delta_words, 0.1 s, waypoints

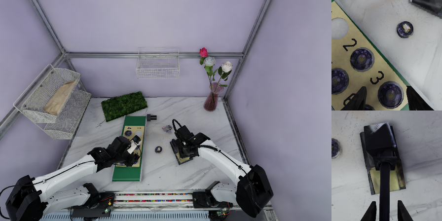R 115 789 346, -4 96 27, 98 -1 18, 29. L -175 796 337, 36 83 42, 75 1 -67, 57. Camera 897, 0 77 63, 100 0 0

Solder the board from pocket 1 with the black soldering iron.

R left 3 up 6 ccw 1 tipleft 1 L right 0 tipaway 0 open 1
